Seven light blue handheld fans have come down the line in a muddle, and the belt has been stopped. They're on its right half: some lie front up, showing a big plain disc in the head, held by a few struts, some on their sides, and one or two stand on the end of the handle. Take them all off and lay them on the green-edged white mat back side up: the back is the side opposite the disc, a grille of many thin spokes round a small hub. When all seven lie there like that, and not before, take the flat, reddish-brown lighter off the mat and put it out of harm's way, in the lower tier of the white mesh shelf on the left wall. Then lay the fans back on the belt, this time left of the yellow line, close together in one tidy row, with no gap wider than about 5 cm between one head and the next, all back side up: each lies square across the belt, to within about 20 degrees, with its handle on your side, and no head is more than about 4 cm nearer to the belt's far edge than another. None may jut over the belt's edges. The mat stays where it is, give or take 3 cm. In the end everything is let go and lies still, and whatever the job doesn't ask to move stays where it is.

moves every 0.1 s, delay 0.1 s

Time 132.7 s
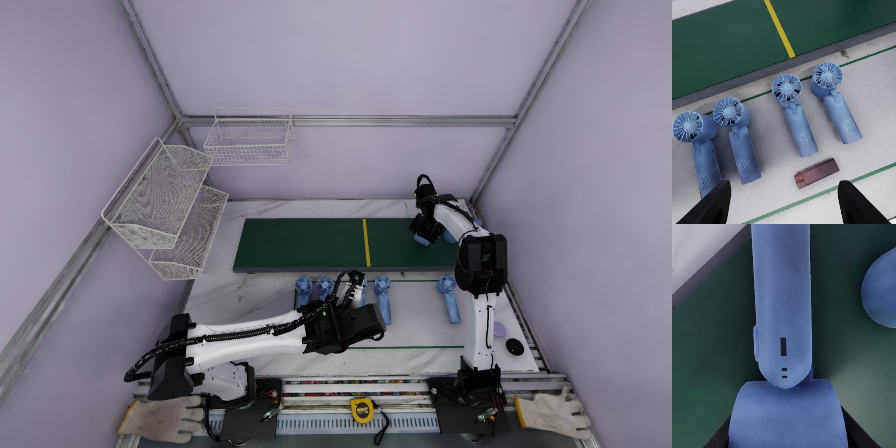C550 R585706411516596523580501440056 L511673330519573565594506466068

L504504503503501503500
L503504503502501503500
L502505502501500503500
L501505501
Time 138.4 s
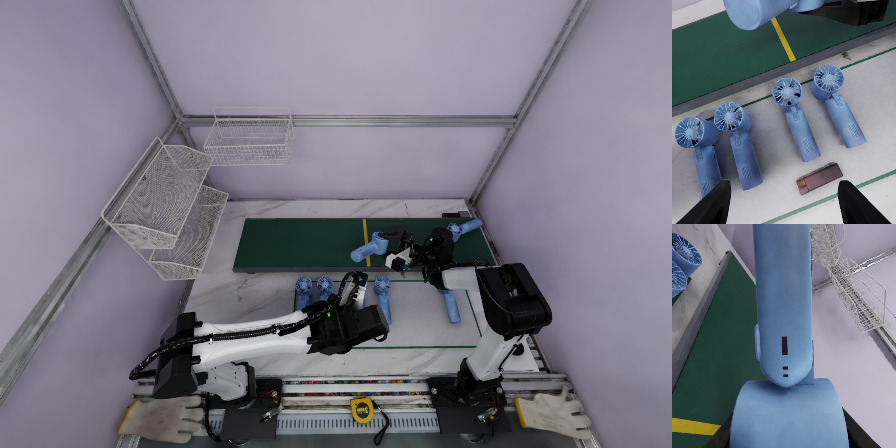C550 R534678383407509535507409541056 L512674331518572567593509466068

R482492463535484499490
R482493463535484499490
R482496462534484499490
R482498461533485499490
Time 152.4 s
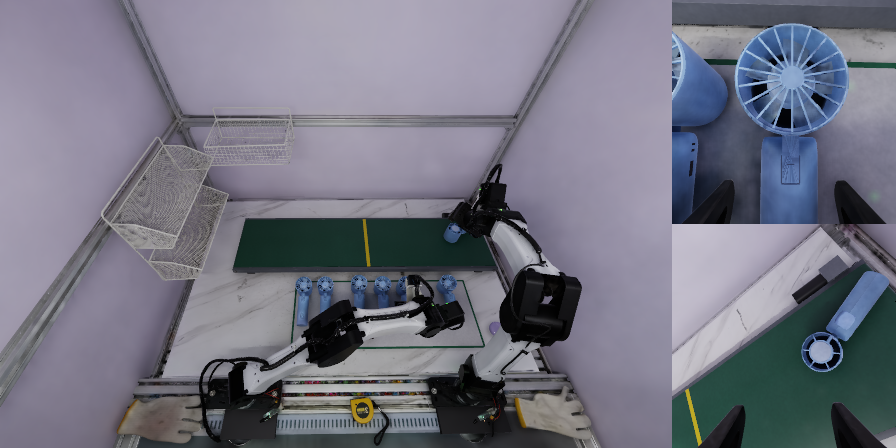C550 R606675407501577564580538454060 L561714347500580560600499502063

R529516508491525511500 L497462489
R527515506492523511500 L498451486
R522513504493520509500 L497450487
R521512503494518508500 L494452488
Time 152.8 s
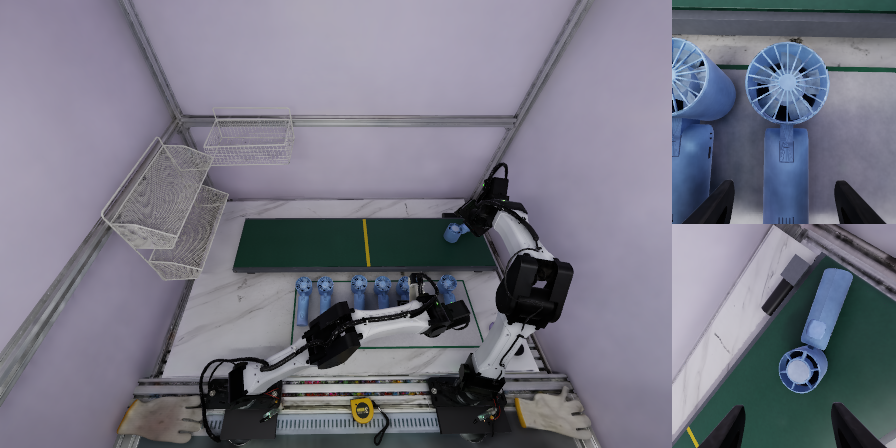C550 R614681411505583556563540434060 L562707344500580560600499502063

R519511503494517507500 L491457489
R518511503495515506500 L491460491
R516510502495513505500 L490468491
R512507500496510504500 L490478492499500503500
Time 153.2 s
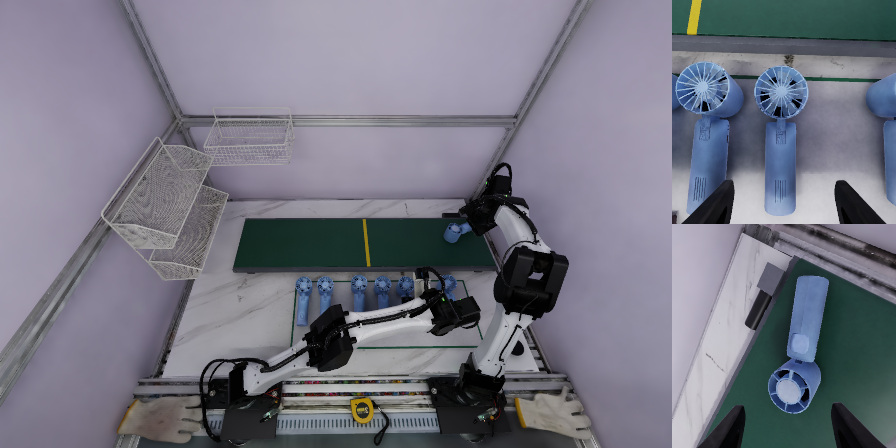C550 R619684413507586550550540423060 L562695342501580560600497502063

R511507501497508503500 L491489494499500504500
R509506502498507502500 L492494495499500504500
R509507503498506502500 L494496496
R509508503498506501500 L495499496
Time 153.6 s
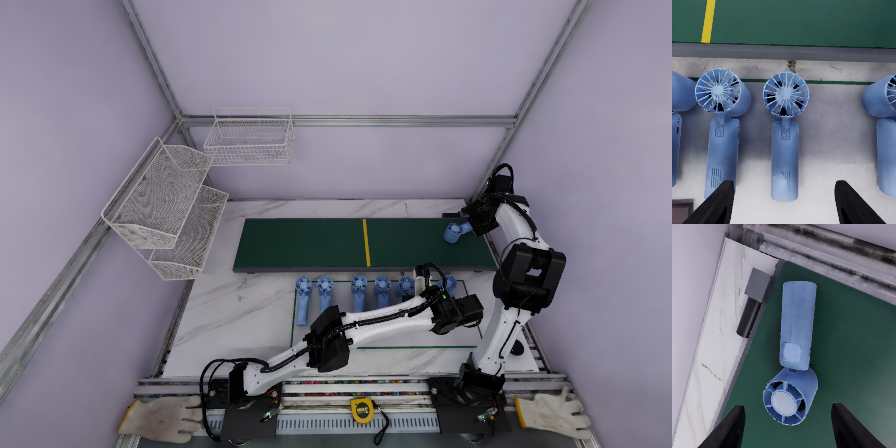C550 R622687413507588547544539419060 L561691341500580560600498502063

R509508503499506501500 L496500497
R509507502499506501500 L497500497
R508505502499505501500 L498499497
R508502502500504500500 L499499498
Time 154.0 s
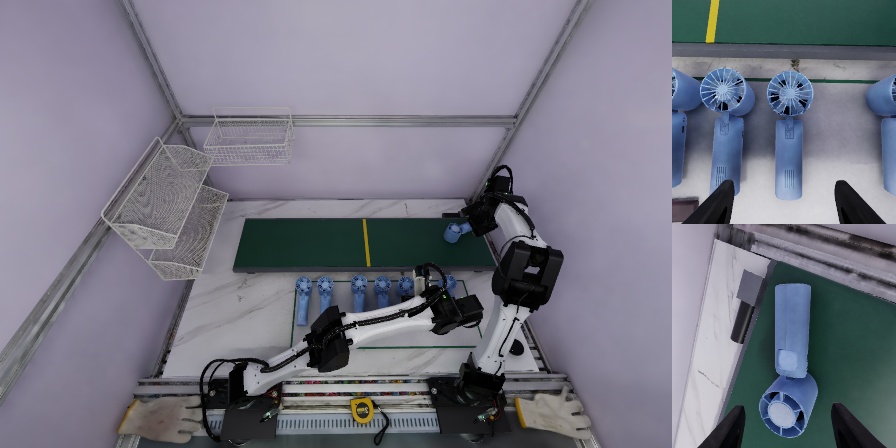C550 R623689414507589545540539417060 L560691341499581559600499503063

R506501501
R505500500
R505500500
R505500500
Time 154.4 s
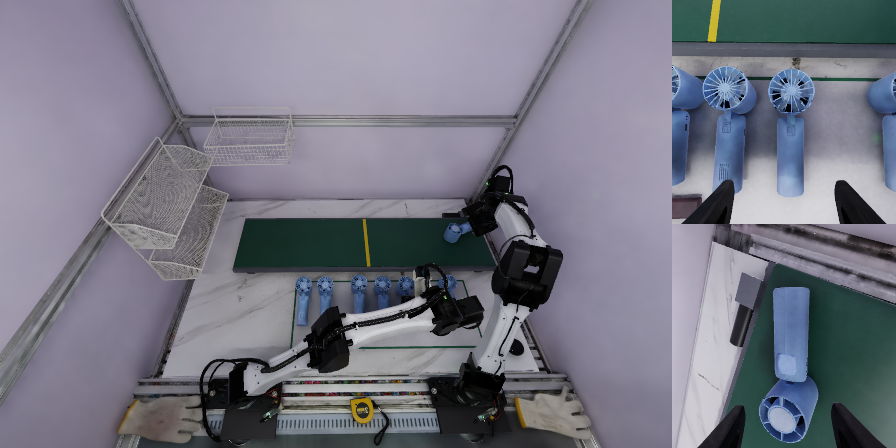C550 R623690415507589545539539416060 L560691340499581559600500502063

R504500500
R503500500
R502500501
hold
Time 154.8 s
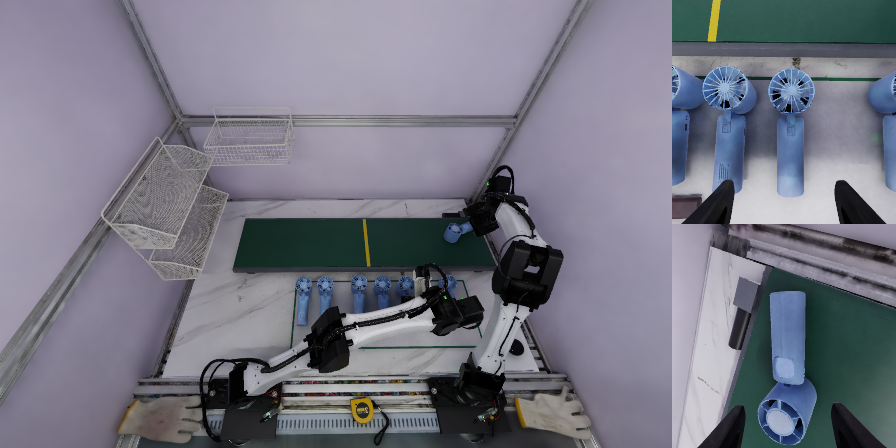C550 R624690414508589544537538416060 L560691340498581559600500502063

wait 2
R502509505 L499499501501501499500
R504517510 L498498502502502498500
R505529515 L494495504503505497500
R506536519500501500500 L494482506505508493500
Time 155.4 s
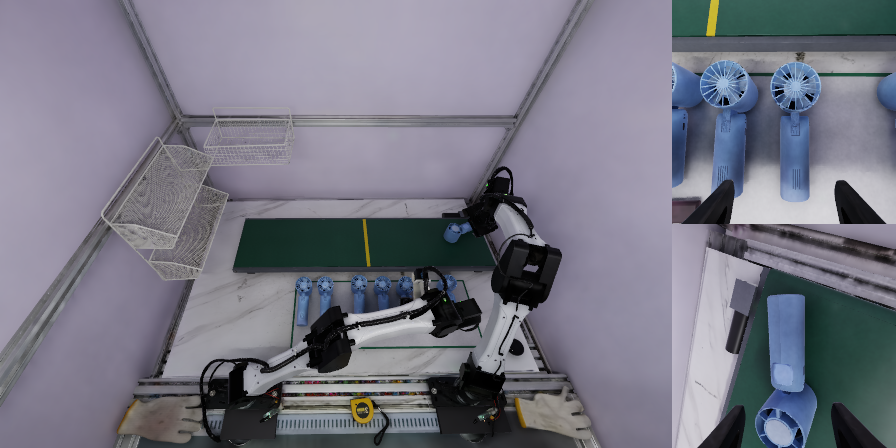C550 R625693416509590544537538415060 L558696340496581559600504502063

R505532519 L496467509508511489500
R504524518 L499461513510513486500
R502509513503500499500 L498464516511514485500
R501499511504499499500 L496469519512516486500
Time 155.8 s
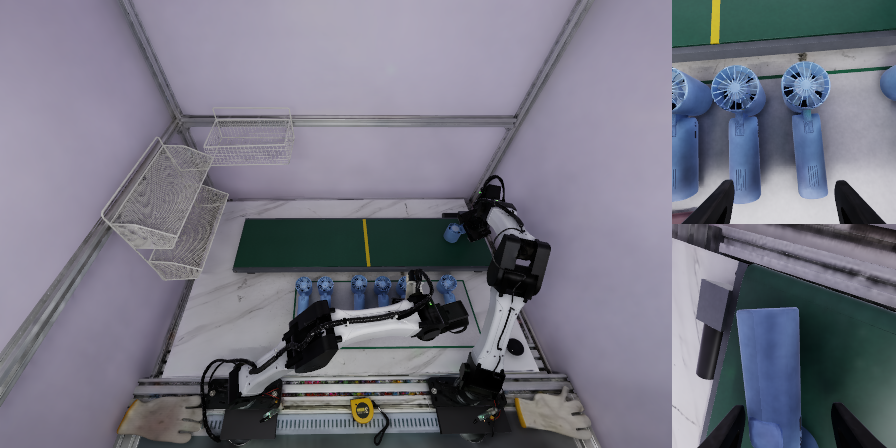C550 R627706419508591541536535414060 L553693340504579562600501492063

R500495508504499499500 L495470520513518486500
R500495506503499499500 L496467520514519484500
R499497504 L497463519515521483500
R499498502 L499461518515523482500
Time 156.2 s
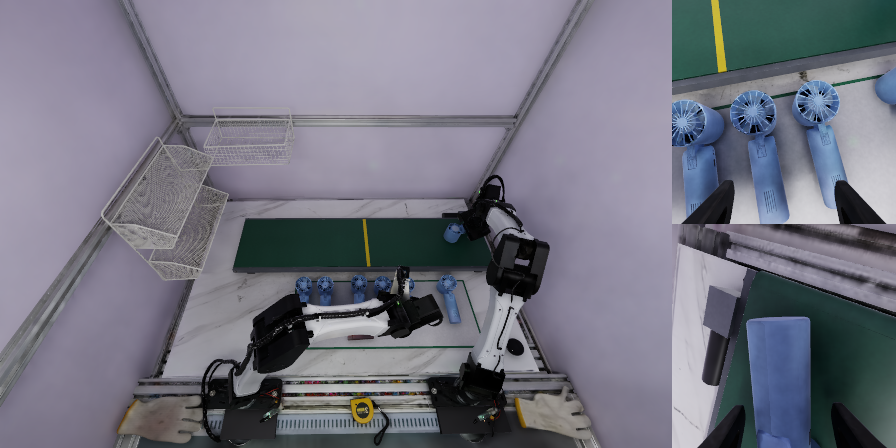C550 R627705421509590543536537415060 L546691344518572567597497477063

R499498502 L500462517514525481500
R498498502 L500463515515527481500
R498499501500500500461 L500464514515528481500
R498499500500500500461 L500463512516529481500
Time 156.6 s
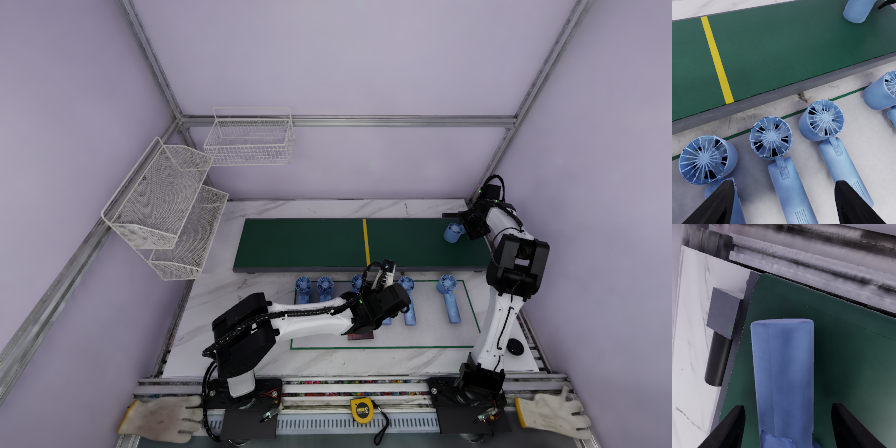C550 R627705422509589544536538415051 L538687350537563569591492459063

R498499500500500500480 L501462511517530480500
R498499500500500500487 L501462510518531479500
R499499500500500501487 L500462508519531479500
R499499500500500501487 L500461506520532479500
